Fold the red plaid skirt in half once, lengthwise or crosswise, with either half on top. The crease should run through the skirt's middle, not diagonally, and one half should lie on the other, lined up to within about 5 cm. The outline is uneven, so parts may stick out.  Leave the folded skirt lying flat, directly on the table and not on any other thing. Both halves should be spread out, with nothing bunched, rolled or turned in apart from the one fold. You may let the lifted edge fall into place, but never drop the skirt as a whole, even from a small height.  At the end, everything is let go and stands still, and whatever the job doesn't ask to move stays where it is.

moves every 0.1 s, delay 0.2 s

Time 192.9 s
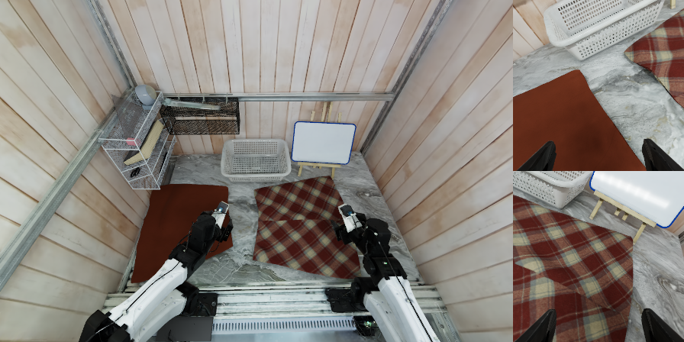C551 R580689347483548586589471534076 L463691350518552584590526464076

R486501470488487490500 L519498480490509511500
R488503467486488488500 L520501477489509512500
R490500473490490490500 L517498482491507510500
R491499472490489489493 L518497481491508509493
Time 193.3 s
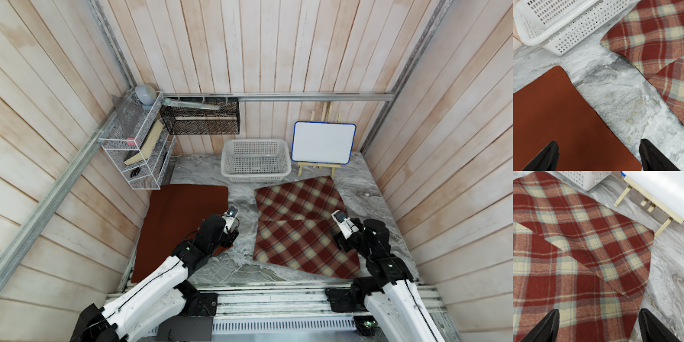C551 R575690339476560576580469550072 L471691343523562575581531450072

R493502469488489488493 L519500478489509511493
R489501465486486486493 L526498475488512512493
R489502464485485485500 L529499473486514513500
R492507465484486484495 L524503474486513513495
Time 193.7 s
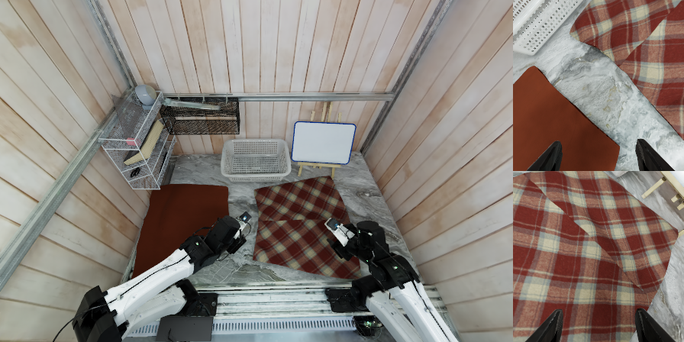C551 R569691330472570565569467565065 L480692336524573564569533436065

R495509466484488484500 L522505473485514513500
R497509468484489484495 L521507472484515513495
R497508469485489484500 L522507472484516513500
R498508472485489484495 L520508473484517513495
